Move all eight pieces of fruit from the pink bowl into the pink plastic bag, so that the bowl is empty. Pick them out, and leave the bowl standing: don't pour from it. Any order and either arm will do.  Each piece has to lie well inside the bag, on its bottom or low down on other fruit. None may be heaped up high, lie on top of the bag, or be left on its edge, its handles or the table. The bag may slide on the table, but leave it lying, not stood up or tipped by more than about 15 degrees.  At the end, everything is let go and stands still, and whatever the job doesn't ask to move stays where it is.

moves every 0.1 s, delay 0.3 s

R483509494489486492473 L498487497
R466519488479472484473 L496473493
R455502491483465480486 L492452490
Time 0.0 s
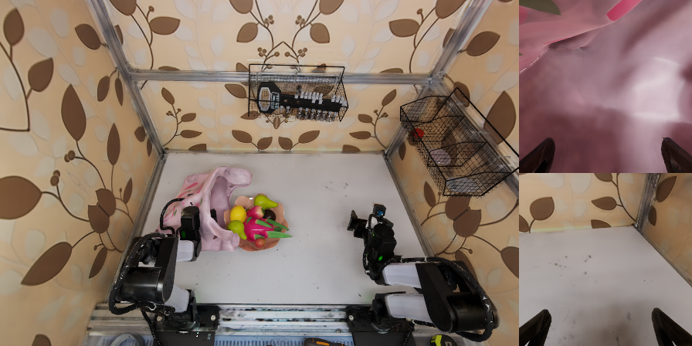C551 R602704366520527594598498480094 L445717374496555584599494509093

R450487498489462480500 L488438489
R450484499492462481500 L482436489
R451485497493462481500 L480442485497502501500
R452489495493462481500 L476452482494503501500
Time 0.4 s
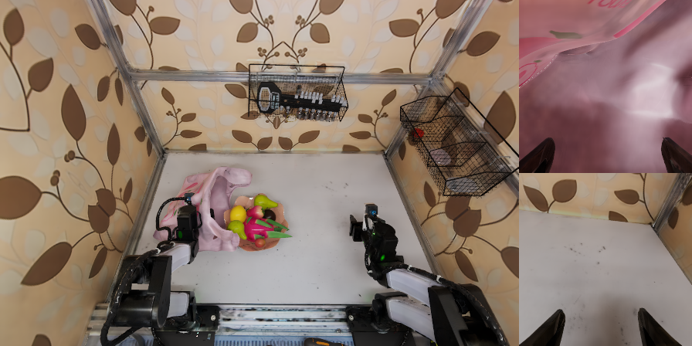C551 R595704364505535593599485501067 L443708372494554584599493511093

R453489494494462481500 L475455481493504501500
R454488494494462481500 L470456482495505500500
R455489493494463481500 L469455484496506500500
R456493492493463481500 L470459486498507500500
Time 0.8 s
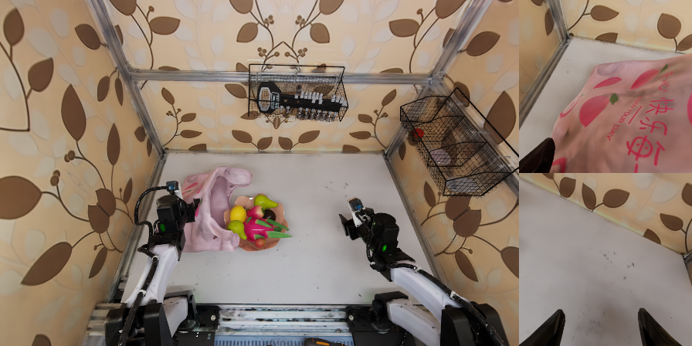C551 R583697365480542589588468535067 L434688369491551585599493514093

R457496490492463481500 L474462489499509500500
R458499489492464481500 L480473493499510500500
R459499488492464481500 L485479495499509500500
R459500487492464481500 L497484498500509501500
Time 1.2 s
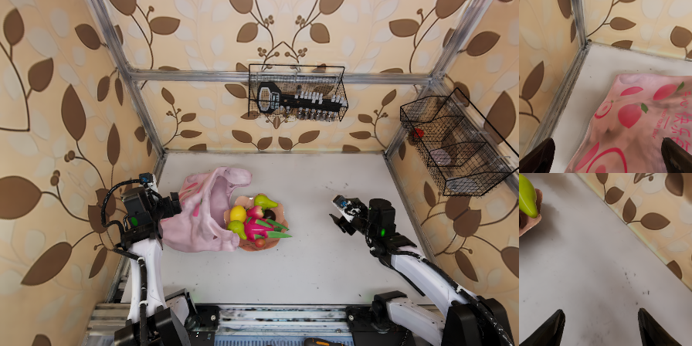C551 R570692365460551576564456563067 L419675364489554583598493518093

R461500487491464481500 L504486500502508501500
R462501486491464481500 L507487501503507501500
R463502484490465480500 L505487502503505502500
R464504482489465480500 L502487502503504502500
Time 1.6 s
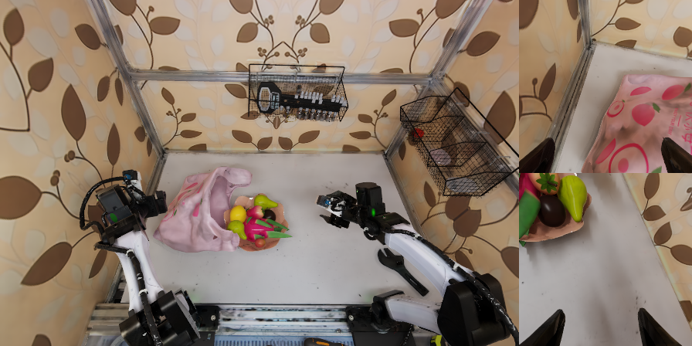C551 R558690366449564558530451582067 L412671362492557582599492515093

R465505481488465479500 L502486502503503502500
R467506481487466479500 L501487502503503502500
R469508481487466478500 L501492501
R470509479486466477500 L500497500
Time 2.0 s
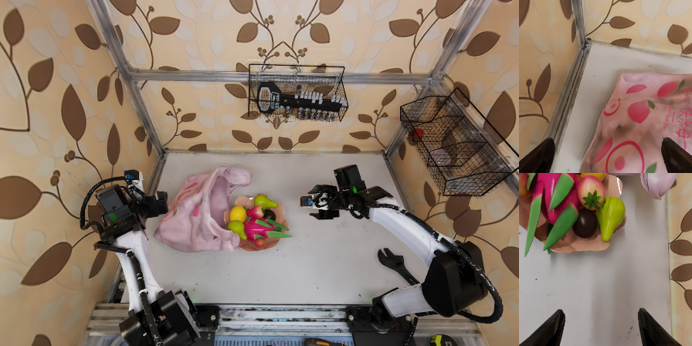C551 R547688366447575539496452588067 L414671362495557582599491512093

R472511478486466475500
R472512477485469475500
R473513477484472475500
R468511488490482485500
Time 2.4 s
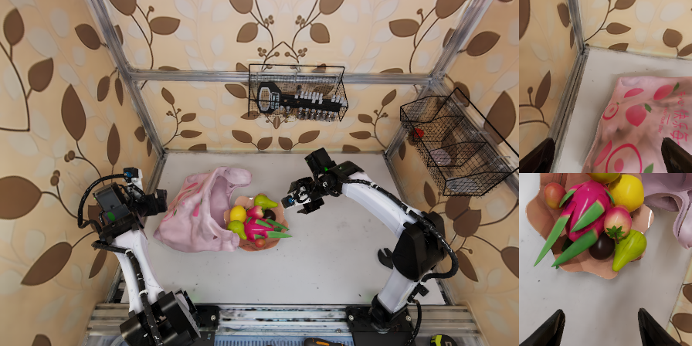C551 R530687367454588514455464581067 L414668363496555584599493509093

R463508498496491495500
R481507496497497498500
R495503494496500498500
R504504492495501497500
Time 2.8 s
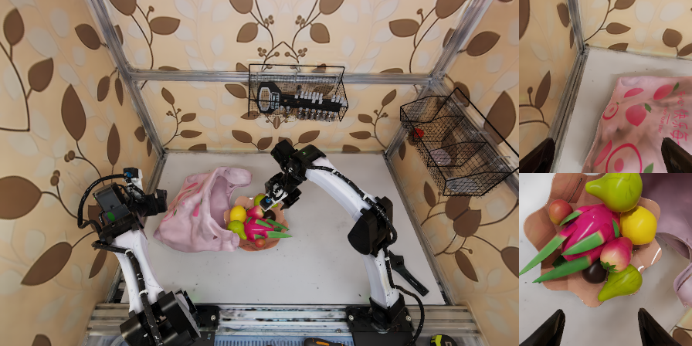C551 R515688368465594500432474568067 L414668363496555584599493509093

R505504492495501497500
R505505492495501496500
R506505492495501496500
R505504493495501497500
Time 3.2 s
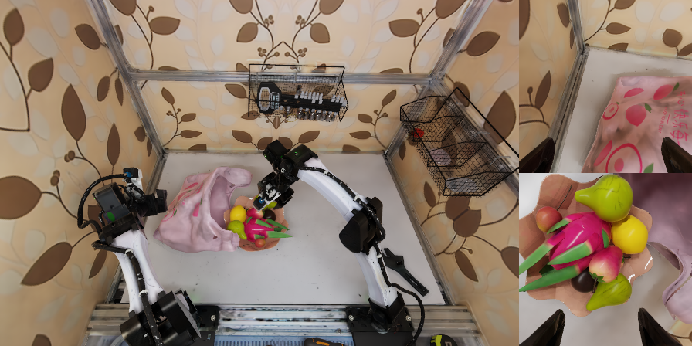C551 R509689369464593500429473565067 L414668363496555584599493509093

R504505494496501497500
R502503496
R501502498
hold
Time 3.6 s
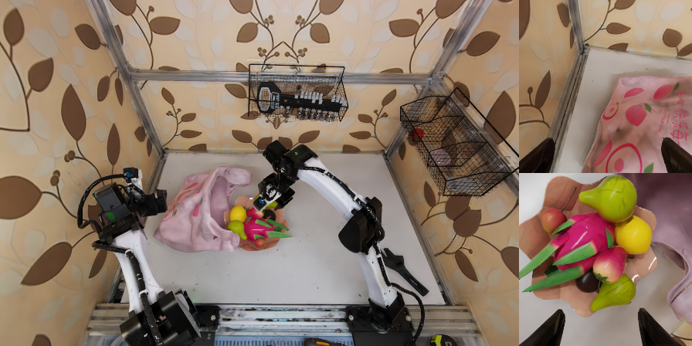C551 R509689368466594499429475566067 L414668363496555584599493509093

hold
hold
R487507511508494504500
R474515521515488507500
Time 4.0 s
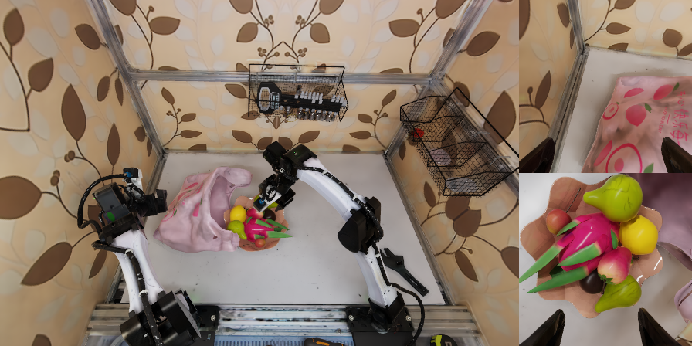C551 R510690367467594496430478567067 L414668363496555584599493509093

R470528519514488506500
R471536514512489505500
R478540508506494502500
R484540506502497500500
R487532507
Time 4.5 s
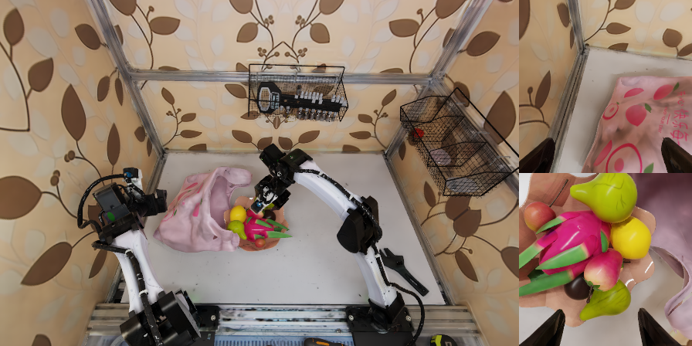C551 R506693370464593501427472562067 L414668363496555584599493509093

R490527505
R495521500501499499500
R498517497500499499500
R499512497
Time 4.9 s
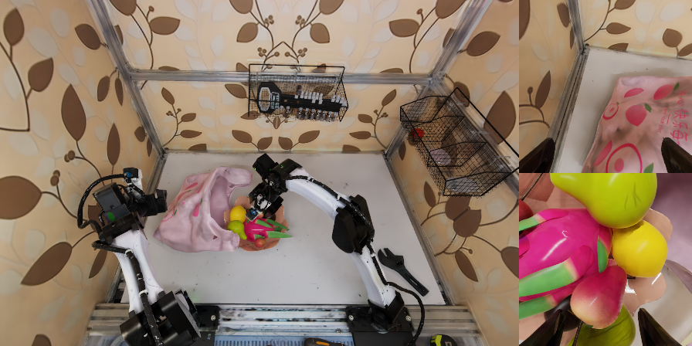C551 R501706371464593500424471558067 L414668363496555584599493509093

R500510498
R499506500
R499504500
R499505500500499499495
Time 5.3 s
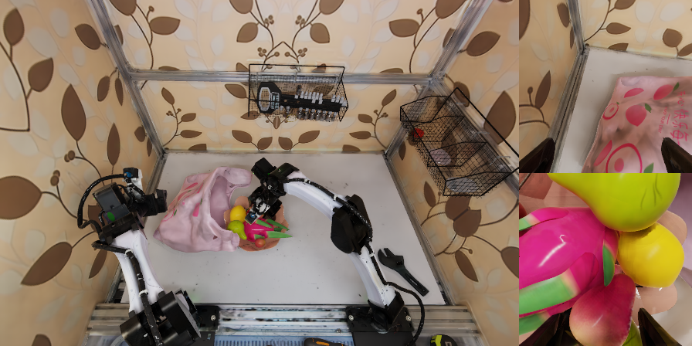C551 R500710370465594500423472558067 L414668363496555584599493509093

R499505500500499499495
R499505500500499499492
R499503500500499500492
R500501501501500500492
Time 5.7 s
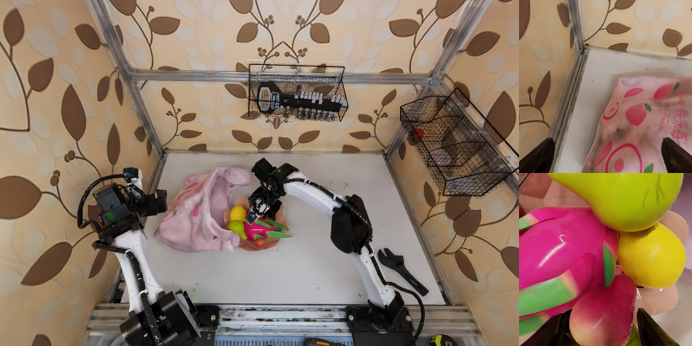C551 R500711370465594500423472558064 L414668363496555584599493509093

R501500500500500500492
R501500500500500500492
R501500500500500500492
R501500500500500500495
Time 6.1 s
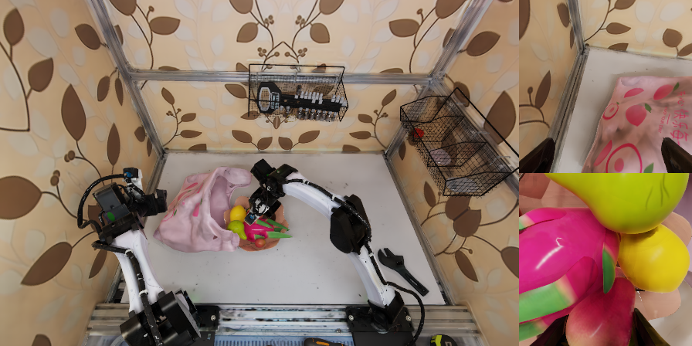C551 R500712370465594500423471557054 L414668363496555584599493509093

R501500500500500499506
R507485487496501497500
R514469475491503494500
R502448471485513502500
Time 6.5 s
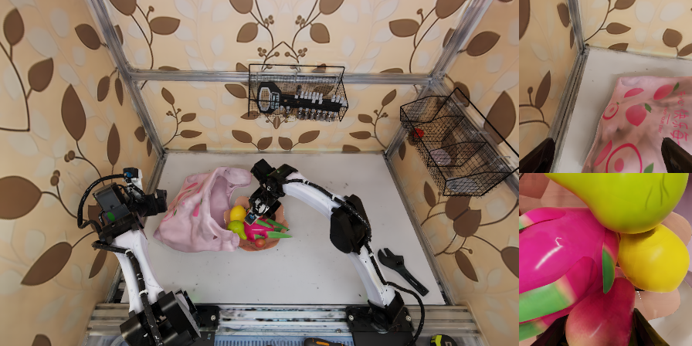C551 R500712370465594500423471557054 L414668363496555584599493509093

R488431471481524510500
R471432478480530518500
R459435484481532523500
R451443490481532526500
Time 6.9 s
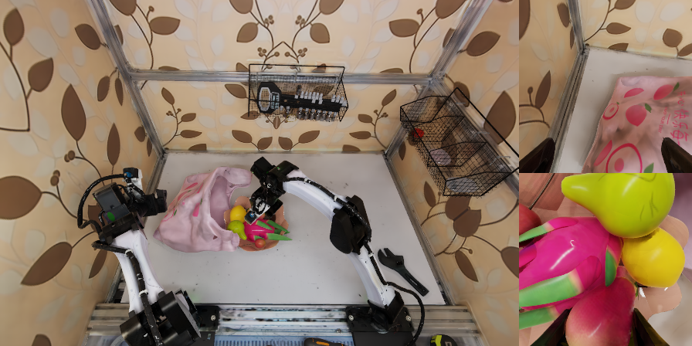C551 R501706367467594496426478564054 L414668363496555584599493509093

R445449494481532527500
R439454498482532528500
R436458499482532528500
R435465500481532528500
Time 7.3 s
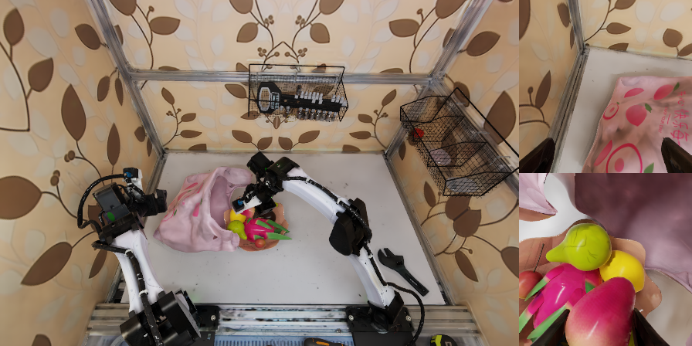C551 R491697363453588492452482586054 L414668363496555584599493509093

R435469501480532528500
R434471502480531529500
R433472503480531529500
R433478503480531528500
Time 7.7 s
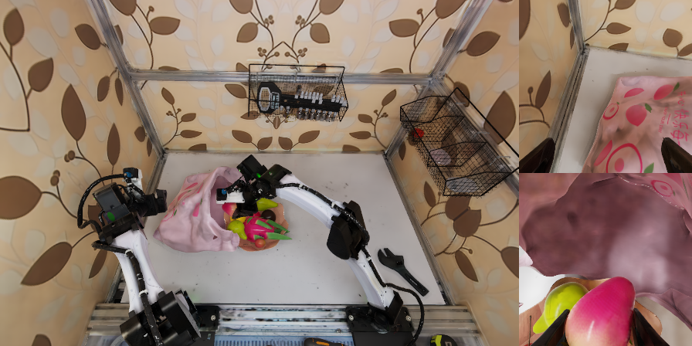C551 R475694363437578497485492599054 L414668363496555584599493509093

R434486504480532527500
R437497504479532525500
R440501505479532524500
R443501506479533525500
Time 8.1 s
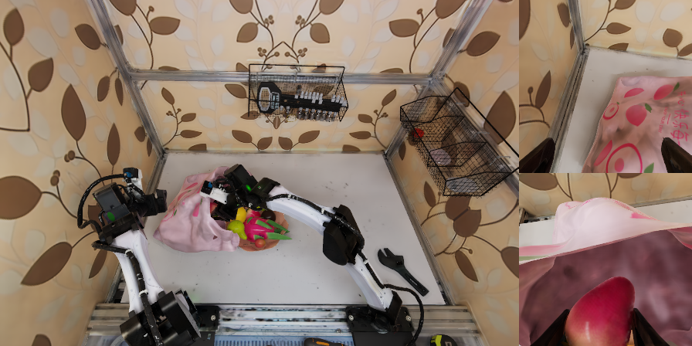C551 R458693360423564505515511598054 L414668363496555584599493509093

R445495507480534526500
R447491506483534528500
R449488504485532529500
R456494499492522524500
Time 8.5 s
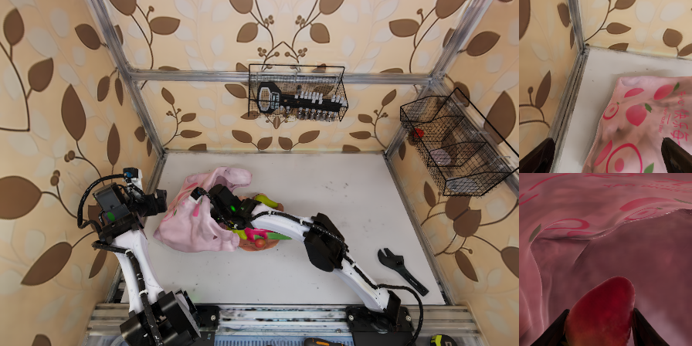C551 R442705357420558515541534585054 L414668363496555584599493509093

R462500496497512518500
R472502497501505513500
R478499498503500510500
R483485502504500510500
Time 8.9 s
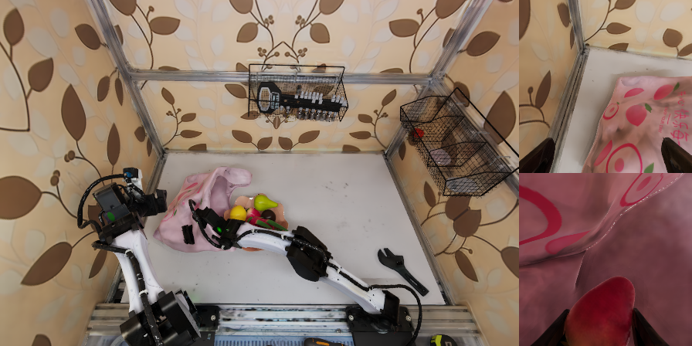C551 R430716353419552528555551566054 L414668363496555584599493509093

R486475505504500510500
R490476505504500509500
R491475505504500509500
R491476504504500509500
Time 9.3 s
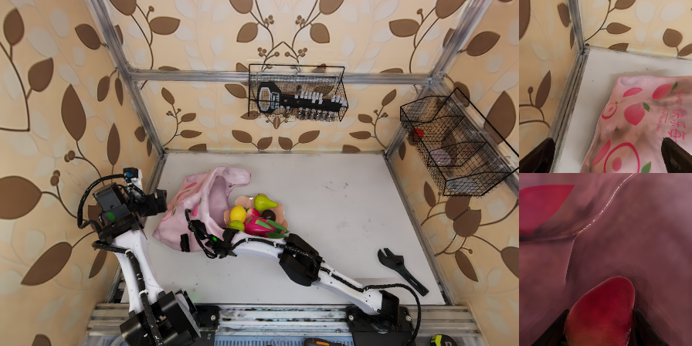C551 R426724351419551528555553565054 L414668363496555584599493509093

R491476504504500509500
R491477504503500508500
R493480503503500507500
R495484503502500505500
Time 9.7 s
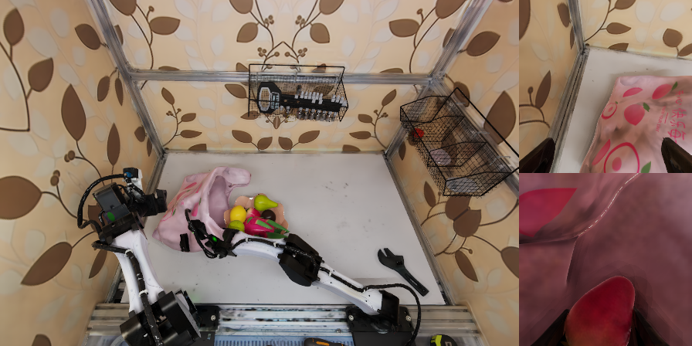C551 R425723351418550528554553565054 L414668363496555584599493509093

R497491502501500503500
R499495501
R499497500
hold
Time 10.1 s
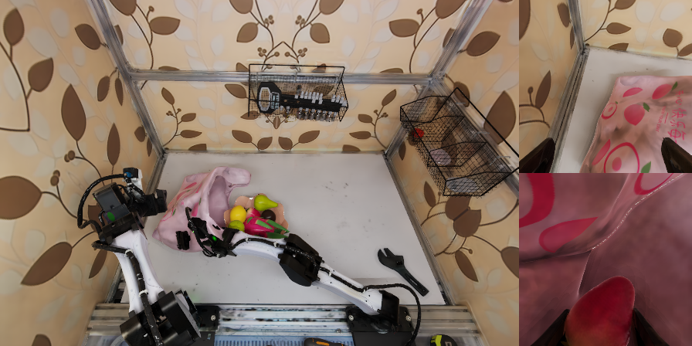C551 R423719352415544530551554566054 L414668363496555584599493509093

hold
hold
hold
R501502500
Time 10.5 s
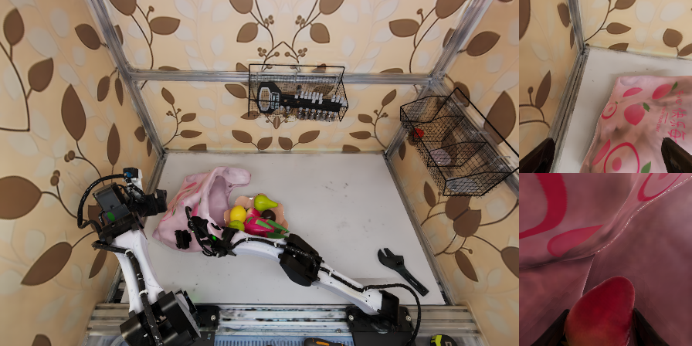C551 R423718352415543530551555567054 L414668363496555584599493509093

R501502499500500499514
R501502499500500499514
R501502499500500499510
R501501500
R508494502501498496500
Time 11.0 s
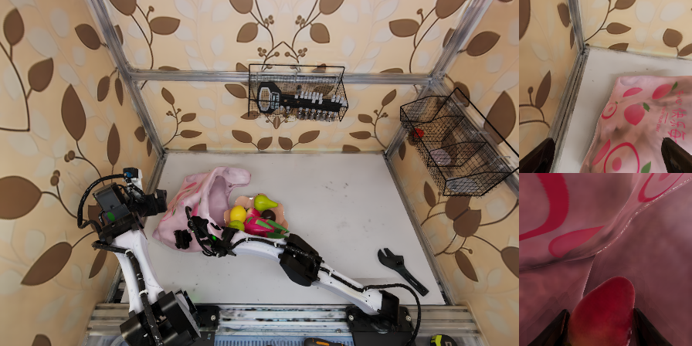C551 R423718352415543530551555567062 L414668363496555584599493509093

R515486504502495492500
R531471509505492489500
R545451514508490488500
R557434521510489489500
